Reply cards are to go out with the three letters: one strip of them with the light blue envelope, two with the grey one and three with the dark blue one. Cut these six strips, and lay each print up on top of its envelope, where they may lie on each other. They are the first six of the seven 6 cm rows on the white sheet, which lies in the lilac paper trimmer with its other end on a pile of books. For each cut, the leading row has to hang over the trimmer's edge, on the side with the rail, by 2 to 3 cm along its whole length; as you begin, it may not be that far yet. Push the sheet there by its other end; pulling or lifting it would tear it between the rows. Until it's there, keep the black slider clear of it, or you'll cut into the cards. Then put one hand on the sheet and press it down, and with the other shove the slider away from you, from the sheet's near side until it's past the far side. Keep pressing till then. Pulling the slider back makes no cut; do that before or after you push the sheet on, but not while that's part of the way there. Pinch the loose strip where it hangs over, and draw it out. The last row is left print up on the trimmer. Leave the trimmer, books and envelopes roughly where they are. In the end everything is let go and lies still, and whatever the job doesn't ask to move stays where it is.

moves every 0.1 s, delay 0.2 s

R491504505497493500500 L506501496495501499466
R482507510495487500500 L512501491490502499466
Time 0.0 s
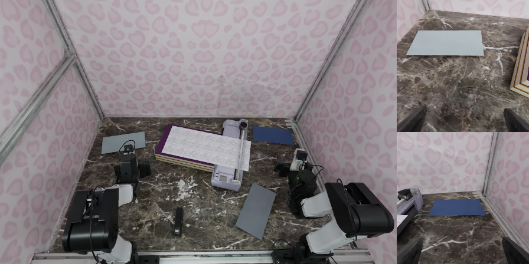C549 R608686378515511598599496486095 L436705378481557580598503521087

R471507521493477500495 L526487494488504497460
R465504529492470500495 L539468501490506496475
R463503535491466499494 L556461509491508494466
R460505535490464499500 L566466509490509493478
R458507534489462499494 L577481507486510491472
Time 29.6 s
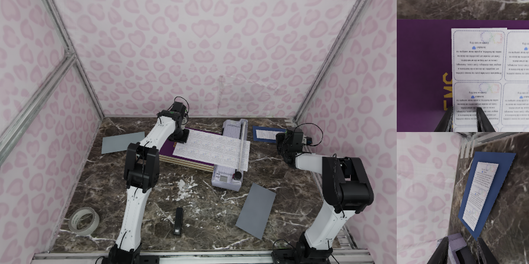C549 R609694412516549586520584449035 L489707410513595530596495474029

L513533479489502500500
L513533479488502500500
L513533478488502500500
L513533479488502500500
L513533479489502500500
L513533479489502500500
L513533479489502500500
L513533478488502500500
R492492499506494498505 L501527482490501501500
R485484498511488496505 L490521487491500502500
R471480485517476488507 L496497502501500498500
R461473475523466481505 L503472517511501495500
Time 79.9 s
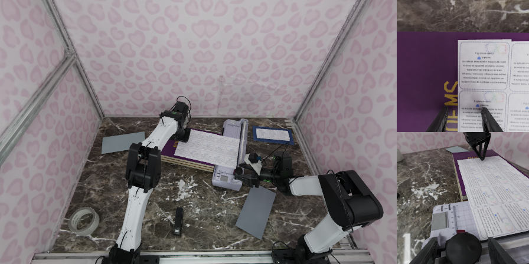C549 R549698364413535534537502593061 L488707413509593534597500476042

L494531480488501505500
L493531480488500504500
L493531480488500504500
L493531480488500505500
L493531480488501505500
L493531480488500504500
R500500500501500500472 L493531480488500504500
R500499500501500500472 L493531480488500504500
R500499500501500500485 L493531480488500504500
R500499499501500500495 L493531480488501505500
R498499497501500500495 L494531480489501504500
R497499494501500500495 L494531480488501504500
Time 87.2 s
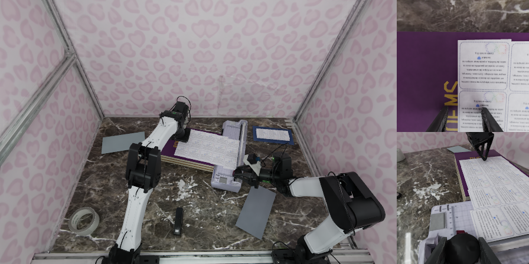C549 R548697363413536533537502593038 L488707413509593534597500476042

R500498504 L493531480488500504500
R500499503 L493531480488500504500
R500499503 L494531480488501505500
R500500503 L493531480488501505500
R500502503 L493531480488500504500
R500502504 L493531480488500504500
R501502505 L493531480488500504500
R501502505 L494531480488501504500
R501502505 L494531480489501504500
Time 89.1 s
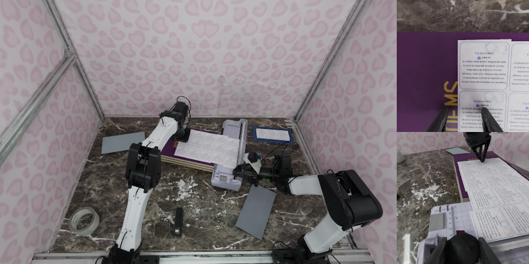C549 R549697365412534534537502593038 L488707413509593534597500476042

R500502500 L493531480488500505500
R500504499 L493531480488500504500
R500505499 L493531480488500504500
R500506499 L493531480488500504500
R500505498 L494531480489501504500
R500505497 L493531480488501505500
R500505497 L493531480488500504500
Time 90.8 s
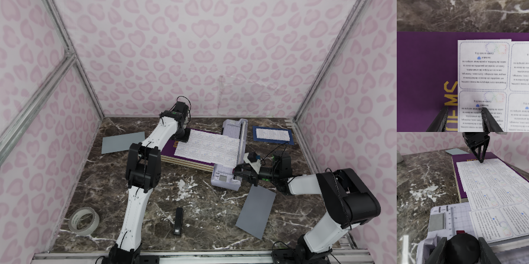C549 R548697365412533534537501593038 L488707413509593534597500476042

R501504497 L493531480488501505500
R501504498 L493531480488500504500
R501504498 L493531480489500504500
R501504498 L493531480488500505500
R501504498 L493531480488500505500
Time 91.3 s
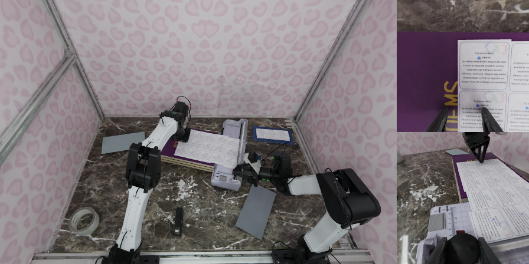C549 R548698365412533535537501593038 L488707413509593534597500476042

R501504498 L493531480488500504500
R501504498 L493531480488500504500
R501504498 L493531480488500505500
R501504498 L493531480488501505500
R501504498 L493531480488500504500
R500504498 L493531480488500504500
R500504498 L493531480489500504500
R502511496495502498500 L493531480488500504500
R503518494491503496500 L493531480488501505500
R503518493491503497500 L493531480488501505500
R503517492491503497500 L493531480488500504500
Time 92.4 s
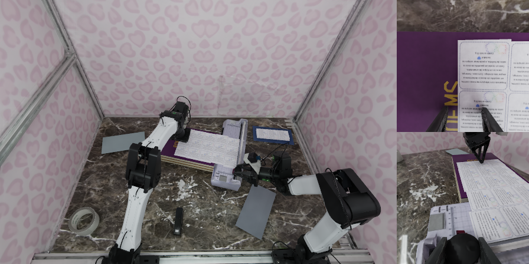C549 R548698365412533535537500593038 L488707413509593534597500476042

R502517489491503497500 L493531480488500504500
R501517486491503497500 L493531480488500505500
R500517483491503497500 L494531480489501504500
R500517483490503497500 L493531480488500504500
R501517486490503497500 L493531480488500505500
R501516489490503497500 L494531480488501505500
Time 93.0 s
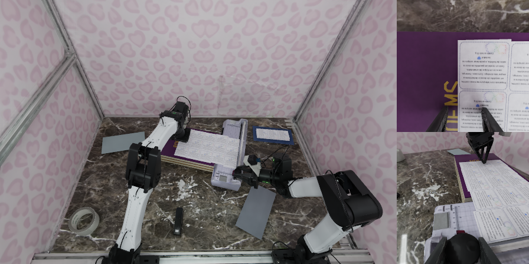C549 R548698362412533534536498593038 L488707413509593534597500476042

R501508495493502499500 L493531480488500504500
R500499500496502500500 L493531480488500504500
R500499501496502500523 L493531480488500505500
R500499502496502500523 L493531480488501505500
R500499501494502501514 L493531480489500504500
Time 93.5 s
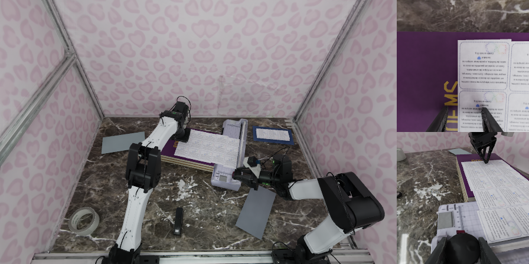C549 R548698361412533535535496593053 L488707413509593534597500476042

R500499501493503501500 L493531480488500505500
R500499501492503502500 L493531480488500505500
R500500501492503502500 L493531480489500504500
R500499502492503502500 L493531480489500504500
R499499502493503502500 L493531480488500505500
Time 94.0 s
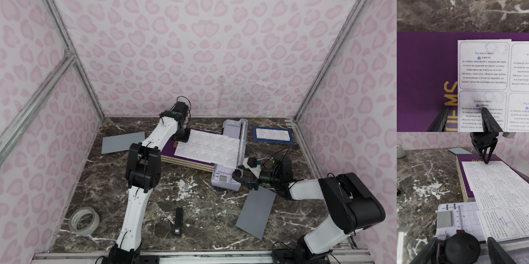C549 R548698361413534535535495594060 L488707413509593534597500476042

R499498502495502502500 L493531480488500505500
R499498502498501501500 L493531480488500505500
R499497501 L493531480488500504500
R499497501 L493531480488500504500
R499497501 L493531480488500505500
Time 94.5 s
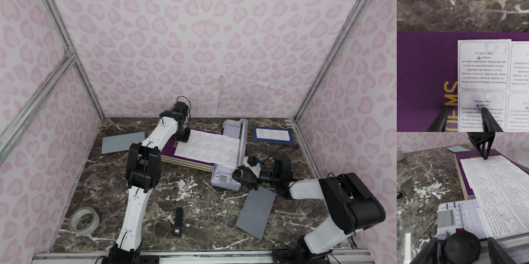C549 R548698361413535534538502593060 L488707413509593534597500476042

R499497501 L493531480488500504500
R499498501 L493531480488500504500
R500498501 L493531480488500505500
L493531480488501505500
L493531480488500505500
L499531478488501501500
L506531477487502498500
L511531475487503497492
L516531474487503497492
L520531473487502498490
L523531472487502500494
L527531471488502500500
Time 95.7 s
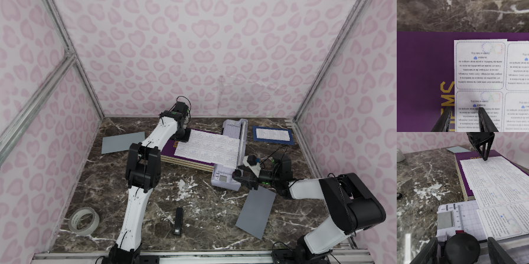C549 R548698361413535534537502593060 L490707413511593534597497475032

L529531471488502500500
L529531471489502501500
L527531472489502501500
L526531473489501501500
L525531473490501502500
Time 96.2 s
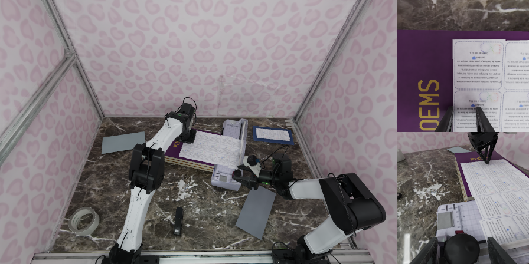C549 R548697361413535535537501593060 L497707410513593534597496474029

L522531474490501502500
L520531476490501502500
L514531477490501502500
L510531479490501502500
L508531480490501502500
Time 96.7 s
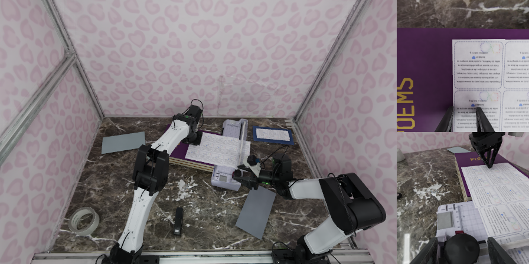C549 R548697361413535535537501593060 L504707408513593534597496474029

L506531480490501502500
L506531481490501502500
L506531481490501502500
L506531480490501502500
L506531480490502502500
L506531481490502502500
L506531480490502502500
R503500495496499500512 L502521488493501502500
R507500490493499500512 L497511495497500501500
R518496486489498500510 L500488500502500499500
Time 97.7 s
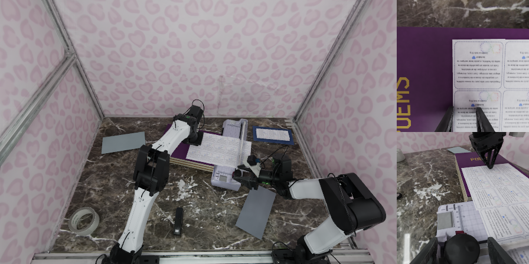C549 R548697361413535534537501593065 L504707408513593534597496475029

R528494484487498499500 L502466505507500497500
R540495491485498497500 L503455506510500496500
R546498495484497495500 L503443507512500495500
R550508505484495490500 L513440506513500492471
R549517508484492485500 L522443505513499491471
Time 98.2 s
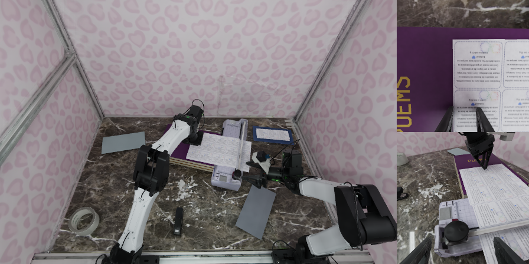C549 R562688365414539534539504592074 L504703408514592536597495475020

R542533516484488479500 L545455499511498487489
R537543520484485474500 L566464495509498483500
R528549522488486474500 L585467489508497478500
R522550522490487476500 L594468486506496474500
R510551512491491482500 L590472485505496475500
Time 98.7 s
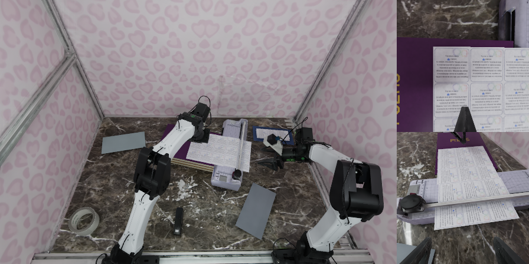C549 R578693384424560525528497596074 L523696403525589539595485474000

R500550507492493487500 L584476485504497477500
R490543498491495492500 L564493490503498483500
R485536496492497495500 L546509495501500489500
R485526496492499497500 L526517502500499495500
R488521495492500498500 L514520506499499498500
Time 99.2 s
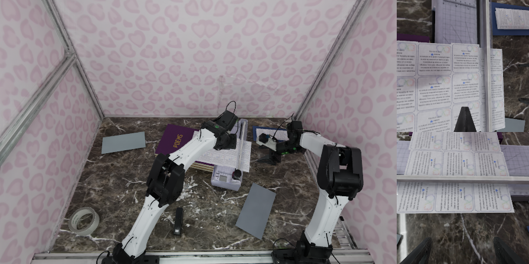C549 R577704389431570518520496598074 L549694393540583539591468473000

R492520493491501499500 L508510509501498498500
R495520491490502499500 L507498508503498497500
R498519491490502499500 L506488508504499496500
R499519490490502499500 L506486509504499496500
R499519490490502499500 L506486509504499496500
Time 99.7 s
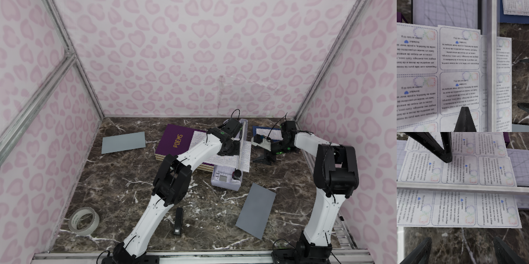C549 R574705390431570518519494598074 L551703393538586535592469475000

R499519490490501499500 L506487508504499496500
R499519489490501499500 L505490507504499497500
R499519489490501499500 L504492506503499497500
R500516490492501499500 L504492506503499497500
R500510492494501499500 L503493504503499498500
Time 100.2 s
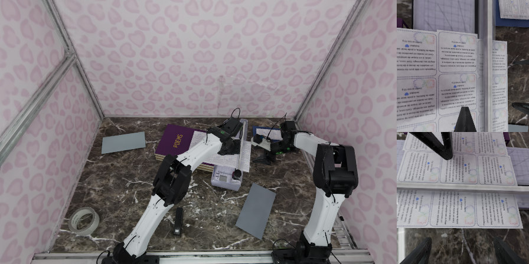C549 R574707390431571516520496598074 L552702394540584536591468475000

R500505494496501500500 L502494503
R500503495 L501495502
R500502496 L500497501
R500502497 L500497500
R500502497 L499497500
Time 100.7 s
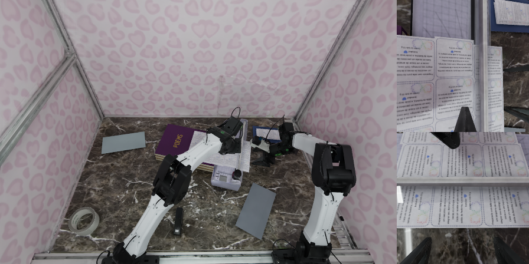C549 R574709389432572514521501598074 L553701395541583538591466475000

R500501498 L499497500
L499498499
L499498499
L499498499
L499498500
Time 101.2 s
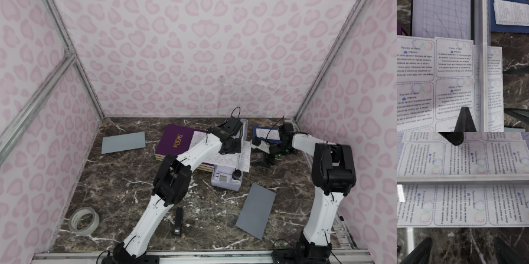C549 R574710388432572513521502598074 L553701395541583538591467475000

L499498500
L499498500
L499498499
hold
L499498499
L499498500
L500497500
L500497500
L500498500
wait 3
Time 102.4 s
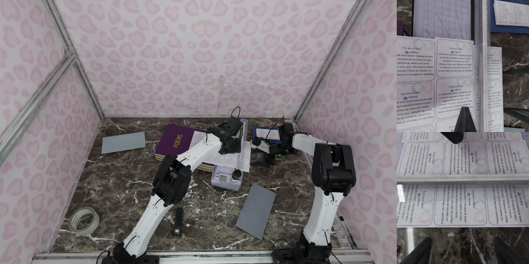C549 R574710388432572513521502598074 L552700395541583538591466475000

hold
R498500501
R495500502
R493500502
R491500503
R491500503
R492500503
R494500503
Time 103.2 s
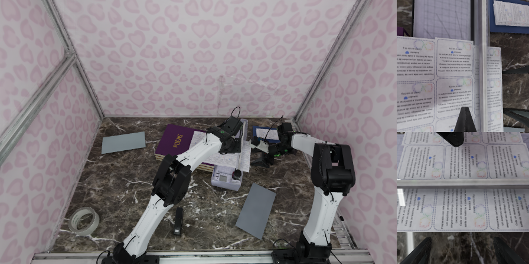C549 R572709388431572513520502598074 L552700395541583538591467475000

R495500503
R497500503
R497501502
R498501502
R498500502
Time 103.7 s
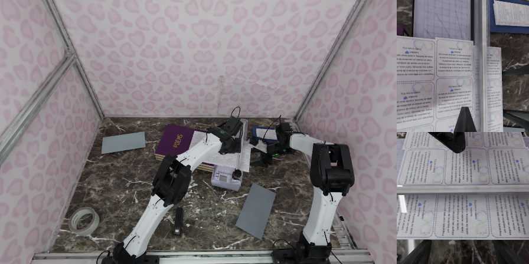C549 R571709388431572513521503598074 L552700395541583538591467475000

R498501502
hold
hold
hold
hold
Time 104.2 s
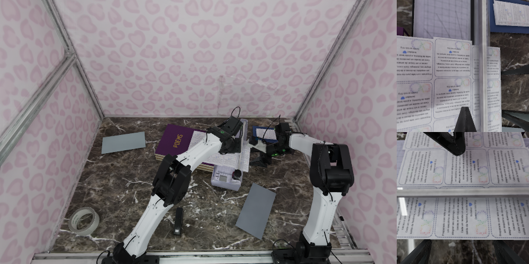C549 R570709388431571513521503598074 L552700395541583538591467475000

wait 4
R505498498500500500500
R508498496499499500500
R515491493499500502500
R520483491500500503500
R521468490504501508500 L500503500
R515453489509502512500 L500505500
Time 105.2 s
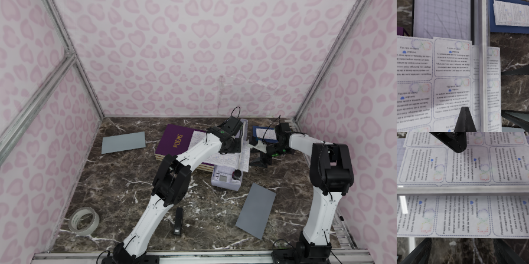C549 R573710387431572512522504597074 L552700395541583538591467475000

R500440480516503518500 L497513497497500502500
R487435472520503522500 L495519494495500503500
R476440465522505524500 L493522492494500504500
R471445466523506525500 L491528489493500506500
R462458467519508523496 L488534485490500508500
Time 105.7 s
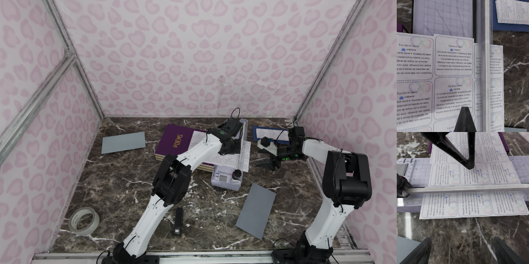C549 R573696377422558524527497596074 L552702394540584537591467475000

R454467469516508522500 L486539483489500510500
R451481479510506518500 L470567465479500518500
R455491490505506515500 L454596448470500527500
R466498504502506510489 L447604440467500530500
R473505508500506506489 L438615429462500534500
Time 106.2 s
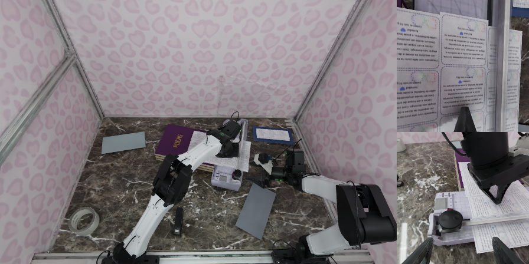C549 R555693360413538533534496594071 L549706391536587533593470477000

R484508508499505503494 L439614430462500534500
R492507504499504502500 L439612430462500533500
R498502503501503502500 L439611431463500533500
R501499502502503501500 L439613430462500533500
R501497501503502501500 L440611431463500533500
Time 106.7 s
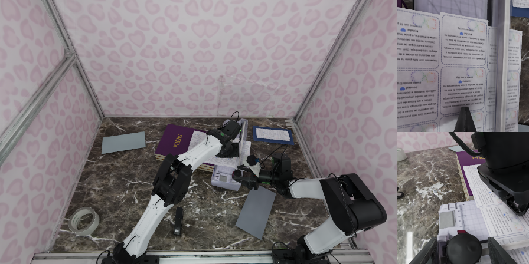C549 R548698361413536533537503593061 L549706391536587533593470477000

R501496501503501501500 L440610431463500533500
R501497500503501501500 L440610431463500533500
R501497500503501500500 L440610431463500533500
R501497500 L440611431463500533500
R501497500 L440611431463500533500
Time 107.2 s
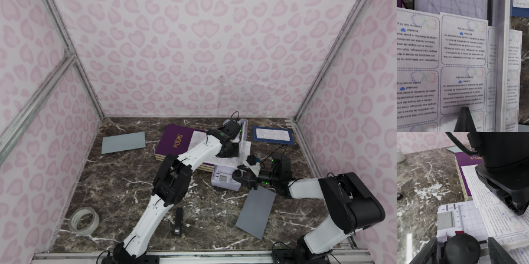C549 R548698361413535534538503593061 L549706391536587533593470477000

R500496500 L440611431463500533500
R500496500 L440610431463500533500
R500496500 L440610431463500533500
R500497500 L440610431463500533500
R500498500 L440611431463500533500
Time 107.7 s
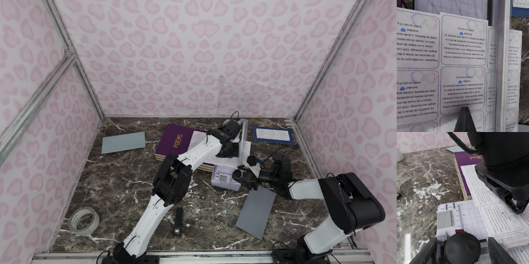C549 R548698361413535535538502592061 L549706391536587533593470477000

L440611431463500533500
L440611431463500533500
L440610431463500533500
R500500499500499500472 L440611431463500533500
R499500499500499500472 L440610431463500533500
R501501503498499500485 L440610431463500533500
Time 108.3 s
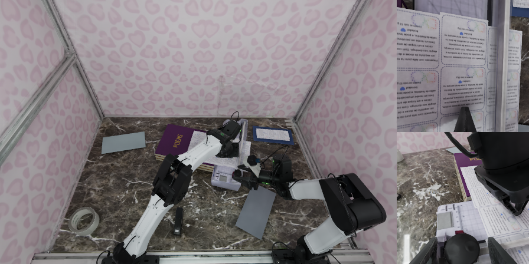C549 R548697361413535536538501592048 L549706391536587533593470477000

R502502508497499501495 L440610431463500533500
R506503527496498501495 L440611431463500533500
R509504545495498501495 L440611431463500533500
R514504565495498501505 L440611431463500533500
R515505572494498501500 L440610431463500533500
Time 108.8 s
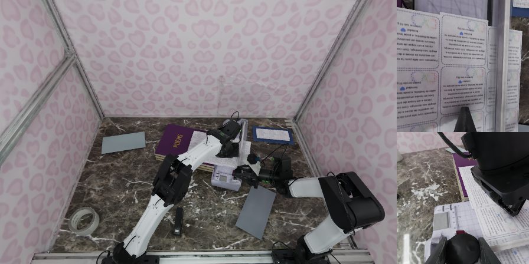C549 R550697371413535535538502592038 L549706391536587533593470477000

R516505575494498501500 L440610431463500533500
R516506574494498501500 L440610431463500533500
R516506573493498502500 L440611431463500533500
R517507573493499502500 L440610431463500533500
R516506571495499502500 L440610431463500533500
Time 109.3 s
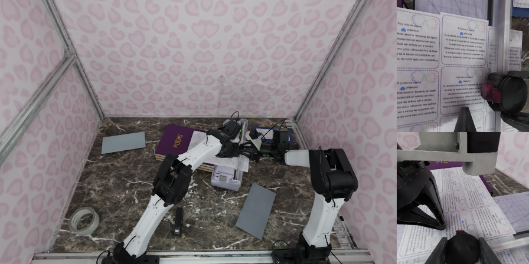C549 R557697401414536535538502592038 L549706391536587533593470477000

R515505567496499502500 L440610431463500533500
R511504550498499501500 L440611431463500533500
R507502536500499501500 L440611431463500533500
R502500515502500501500 L440611431463500533500
R499497505505500501500 L440610431463500533500
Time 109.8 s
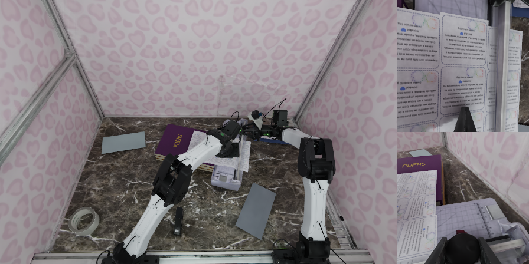C549 R563697427413535535539502592038 L549706391536587533593470477000

R493495480507500501500 L440610431463500533500
R488492458508500500500 L440610431463500533500
R481493430507501499500 L440611431463500533500
R478493419507501499500 L440611431463500533500
R477493413507501499500 L440610431463500533500
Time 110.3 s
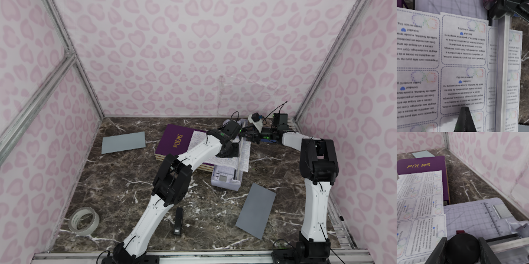C549 R560697414413534536539501592038 L549706391536587533593470477000

R476493414506502499500 L440610431463500533500
R476495415505502500500 L440610431463500533500
R476496415504501500500 L440611431463500533500
R482498434502501501500 L440611431463500533500
R488500450500500501500 L440611431463500533500
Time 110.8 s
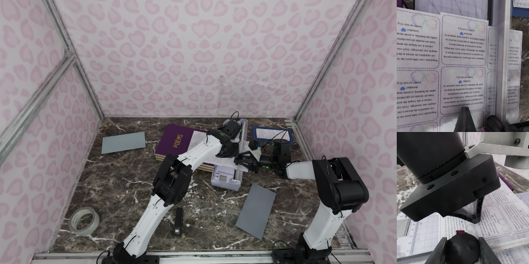C549 R550698372413535536539501592038 L549706391536587533593470477000

R495500476499499501523 L440610431463500533500
R499501489497498501523 L440610431463500533500
R507495496496498502514 L440610431463500533500
R513491495494497502500 L440611431463500533500
R522483501490498508500 L440611431463500533500
